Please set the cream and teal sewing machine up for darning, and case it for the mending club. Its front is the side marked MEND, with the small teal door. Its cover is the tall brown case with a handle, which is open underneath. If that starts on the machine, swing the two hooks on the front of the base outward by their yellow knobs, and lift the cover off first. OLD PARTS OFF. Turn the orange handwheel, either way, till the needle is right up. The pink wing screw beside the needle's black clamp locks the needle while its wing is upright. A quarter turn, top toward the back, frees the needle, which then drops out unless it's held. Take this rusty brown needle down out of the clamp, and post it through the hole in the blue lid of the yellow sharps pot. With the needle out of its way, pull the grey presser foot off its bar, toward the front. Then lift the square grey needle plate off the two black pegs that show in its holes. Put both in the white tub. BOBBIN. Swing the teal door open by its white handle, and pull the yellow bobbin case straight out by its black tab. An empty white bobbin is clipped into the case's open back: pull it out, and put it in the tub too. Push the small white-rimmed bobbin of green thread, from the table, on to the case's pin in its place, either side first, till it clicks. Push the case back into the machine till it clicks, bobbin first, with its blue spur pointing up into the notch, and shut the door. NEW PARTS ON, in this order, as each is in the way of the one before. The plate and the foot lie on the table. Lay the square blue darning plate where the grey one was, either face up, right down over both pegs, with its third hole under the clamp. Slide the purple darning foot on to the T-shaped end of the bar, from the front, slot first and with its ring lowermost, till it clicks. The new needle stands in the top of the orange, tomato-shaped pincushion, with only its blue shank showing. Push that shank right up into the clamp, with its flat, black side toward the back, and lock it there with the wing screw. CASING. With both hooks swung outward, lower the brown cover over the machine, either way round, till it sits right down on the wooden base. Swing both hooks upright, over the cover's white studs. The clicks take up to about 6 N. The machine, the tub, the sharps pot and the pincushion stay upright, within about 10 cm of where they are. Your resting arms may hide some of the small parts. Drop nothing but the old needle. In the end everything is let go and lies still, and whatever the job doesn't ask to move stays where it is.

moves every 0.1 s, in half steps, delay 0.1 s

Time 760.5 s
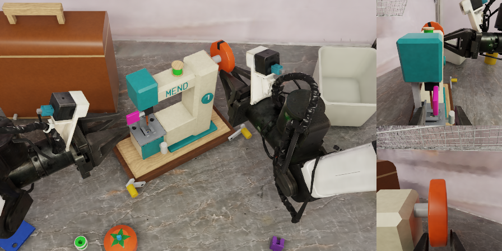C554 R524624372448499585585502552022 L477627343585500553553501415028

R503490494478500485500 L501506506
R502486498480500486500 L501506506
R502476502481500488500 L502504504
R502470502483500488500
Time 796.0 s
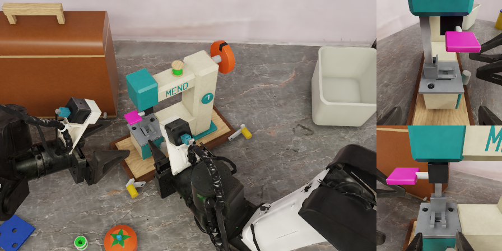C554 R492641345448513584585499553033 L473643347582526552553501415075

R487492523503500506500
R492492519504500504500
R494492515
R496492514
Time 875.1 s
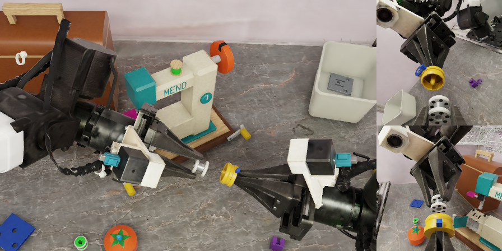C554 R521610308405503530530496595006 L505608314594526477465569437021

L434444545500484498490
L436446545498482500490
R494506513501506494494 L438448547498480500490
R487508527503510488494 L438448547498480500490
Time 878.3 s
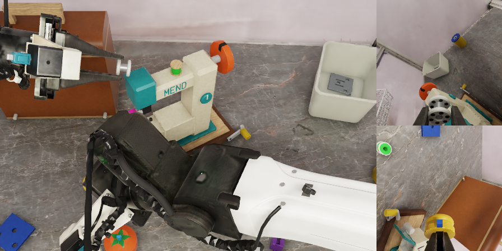C554 R470628313442571540433430526006 L481588337597525508487572432021

R488544466524472446494
R490548465522472446494
R496554465517472444494
R500560466513474443494
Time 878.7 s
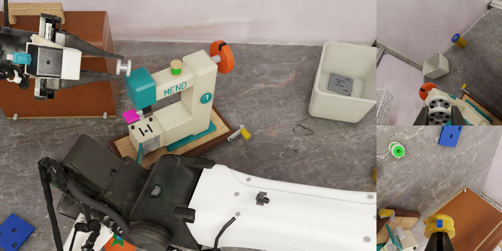C554 R464632308451577541418444508006 L481588337597525508487572432021

R505566470505478440494
R509572471499480439494
R515576476491486441494
R521574478488490444494
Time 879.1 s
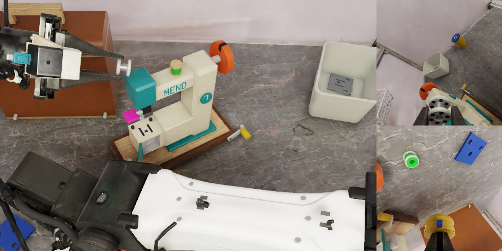C554 R460640307464585538407462499006 L481587337597525508487573433021

R529560479489494454494
R531552479489496460494
R528544481490496465494
R520540484490496469494
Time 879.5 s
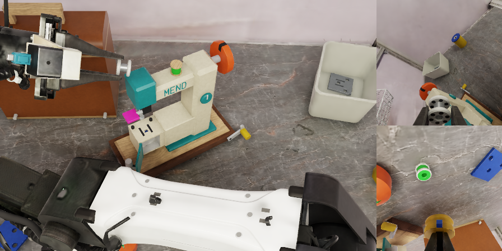C554 R458646307476591534403475499006 L481588337597525508487573432021

R524536483491496471494
R526534483493496475494
R524530483493496477494
R516528486494496481494
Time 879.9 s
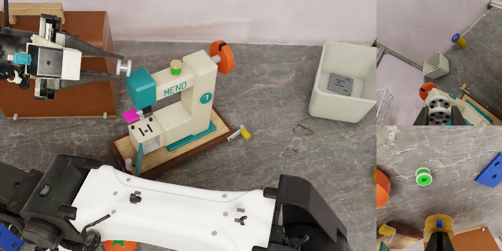C554 R458648307480592533402479499006 L481588337597525508487573432021

R512528487494496481494
R516528486494498481494
R520526484494498481494
R526524483494498481494
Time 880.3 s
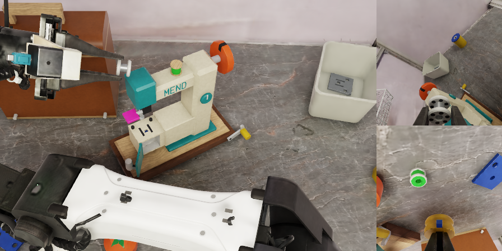C554 R455649308480592533402480499006 L481588337597525508487573432021

R528522483494498483494
R528520483494498483494
R526520483494498483494
R526520483494498483494
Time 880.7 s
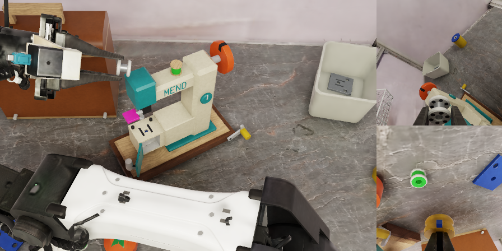C554 R456649307482593532402481499006 L481588337597525508487573432021

R524518485496498485494
R518514486495498489494
R511508489497498494494
R505506491
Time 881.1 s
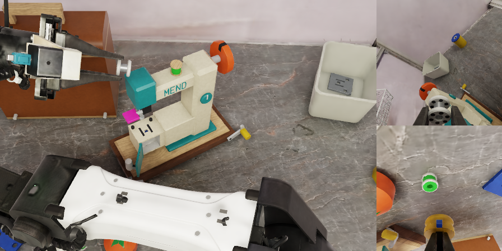C554 R458651306487594531401486499006 L481588337597525508487573432021

R503504494
R500504496
R500504500
R500504500
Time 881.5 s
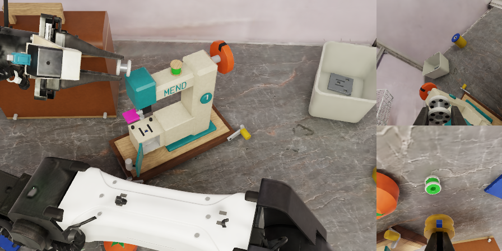C554 R459651306487594530401487498006 L481588337597525508487573433021

hold
R500504500
R500504500
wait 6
R500508500498500498494
R502518498497498494494
R502524496497498492494
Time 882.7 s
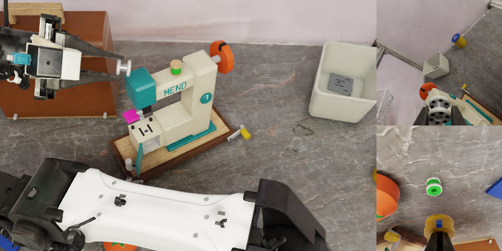C554 R459653305488595530401488498006 L481588337597525508487573433021

R502524496497498490494
R500506498497498494494
R498498498
R498496498498498498494
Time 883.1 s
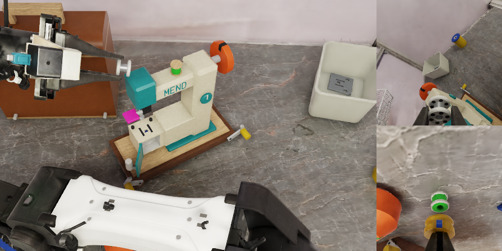C554 R459658305493596528400493497006 L481588337597525508487573433021

R498498498498500496494
R496502500
R496506500498500496494
R498504498
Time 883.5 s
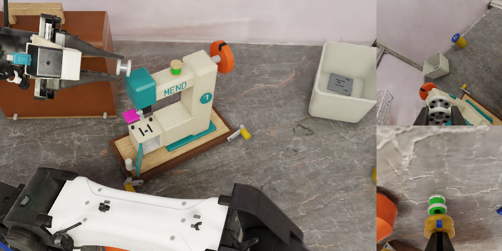C554 R459661305494596528400495497006 L481588337597525508487573433021

R498496498
R498490500
R496486500
R496486500
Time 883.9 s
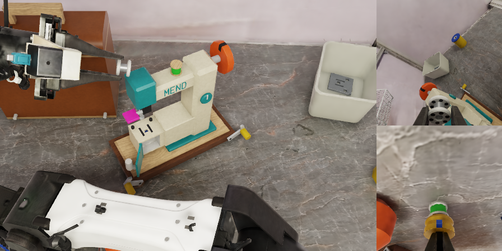C554 R459662305495596527400496497006 L481588337597525508487573433021

R498486500
R498486500
R500488500
R500492500
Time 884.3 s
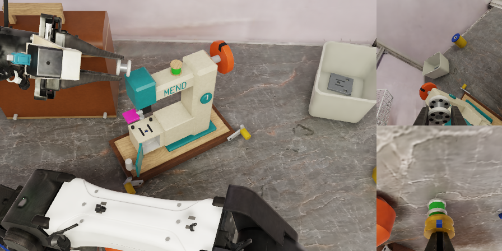C554 R458660305494596528400495497006 L481588337597525508487573433021

hold
hold
hold
hold
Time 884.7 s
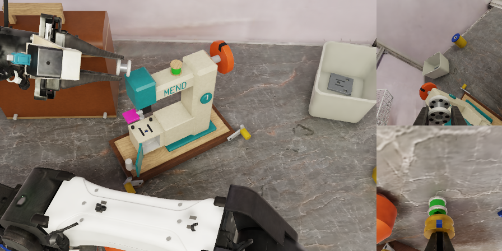C554 R458660305495596527400496497006 L481588337597525508487573433021

hold
R500500496
R503502492
R503502492
R505502495
R504500496
R504498498
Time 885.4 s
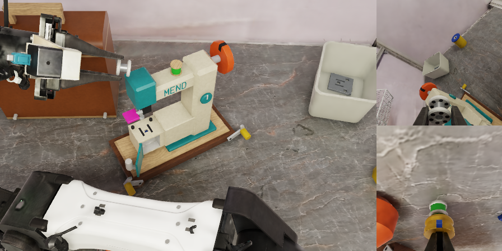C554 R459661304496596527400496496006 L481588337597525508487573433021

R504498498
R506498499
R504494500
R502494500
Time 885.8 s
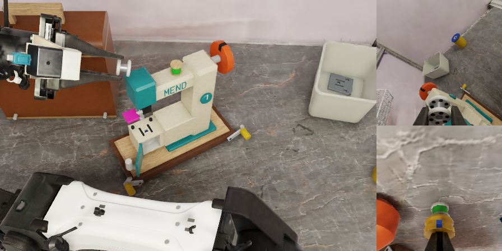C554 R459661304496596527400497496006 L481588337597525508487573433021

R502494500
R502494500
R500494500
R500494500
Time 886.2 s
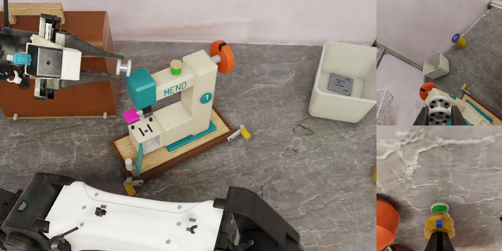C554 R459661304495596527400496497006 L481588337597525508487573433021

R500494502
R498496502
R494498503
R494502503
R491506505
R491512505
R494516503
R494522503
R496528504
R498532504
R500538502
R498538502
R498538502
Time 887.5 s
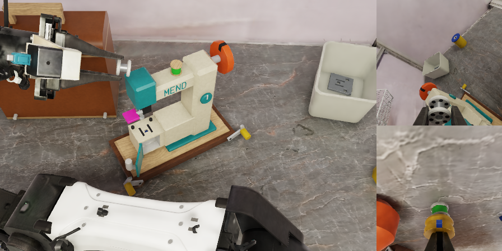C554 R459661304494596528400495497006 L481588337597525508487573433021

R498538504
R498538502
R498538502
R498538502
R498536502
R498536502
R498536502
R498536502
R498536502
R498538502
R498536502
R502526500497500494494
R506516499497500492494
R502506500497500494494
R494494501498498496494
R494494501
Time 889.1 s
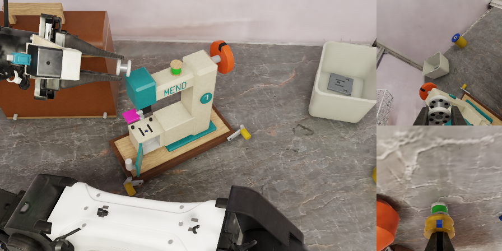C554 R458660304494596528400494497006 L481588337597525508487573433021

R496498502
R502508500
R502510500
R500510500
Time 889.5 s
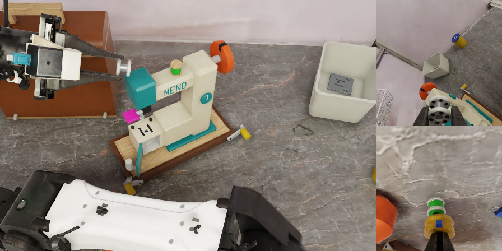C554 R458659304494596528400494497006 L481588337597525508487573433021

R500510500
R500508500
R502506500
hold
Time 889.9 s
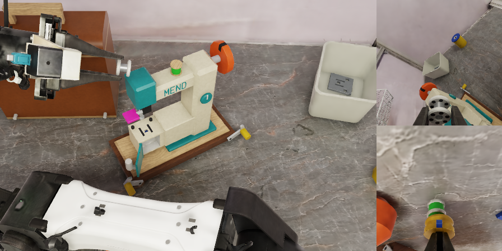C554 R458661304495596527400496497006 L481588337597525508487573433021

hold
hold
hold
hold
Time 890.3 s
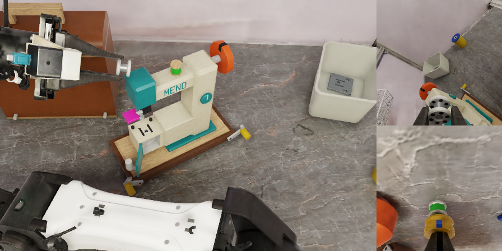C554 R458661304496596527400496496006 L481588337597525508487573433021

R498502502
R496506502500502502494
R496510502
R496512502
R498516502
R498520502
R498522502
R502526502
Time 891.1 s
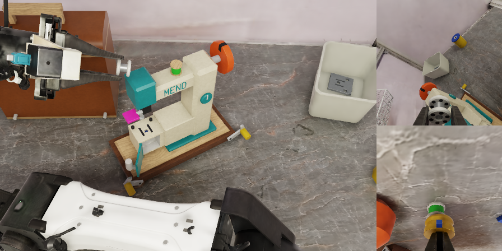C554 R458661304495596527400496496006 L481588337597525508487573433021

R504532500
R508536499
R508536501
R506536501
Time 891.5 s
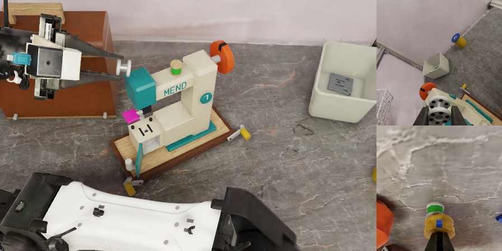C554 R458661304494596527400495496006 L481588337597525508487573433021

R506536501
R506536501
R506536501
R506536499
R506536501
R506536501
R506536501
R506536501
R506536501
R506536501
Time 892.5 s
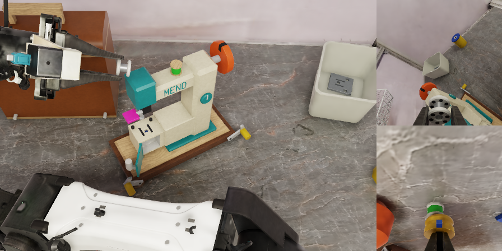C554 R458661304494596527400495496006 L481588337597525508487573433021

R506536501
R510526499497500494494
R514516498497500492494
R510504499497502494494
R506494501498502496494
R504494500
R504494500
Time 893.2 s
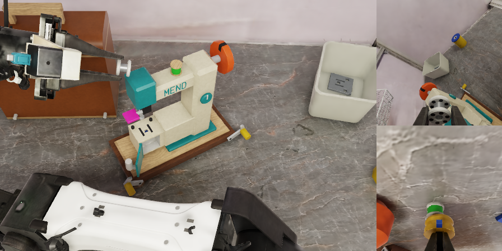C554 R458661304494596527400495496006 L481588337597525508487573433021

R504494500
R504494500
R504494500
R504494500
R504494500
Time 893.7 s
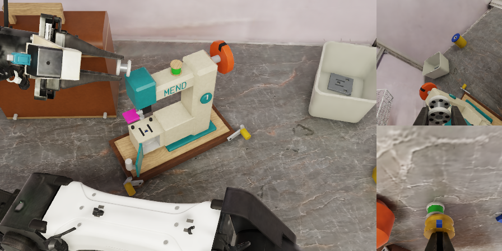C554 R458661304495596527400496496006 L481588337597525508487573433021

R502496502
R500496502
R498496502
R498496502
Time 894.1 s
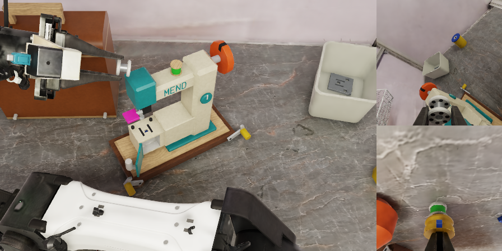C554 R458661304496596527400497496006 L481588337597525508487573433021

hold
hold
hold
hold
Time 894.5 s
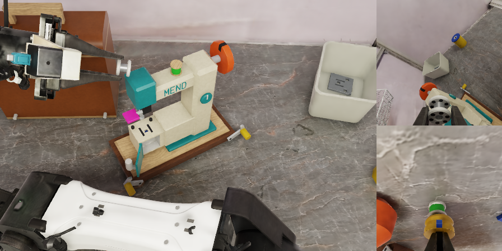C554 R458661304496596527400496497006 L481588337597525508487573433021

R500502500
R500506500
R502510500500500498494
R502512500
R504518500498500496494
R504522500
R504522498
R504526498499498494494
R506532497497498494494
R508536497497500492494
R506536497497498492494
R506536497497498492494
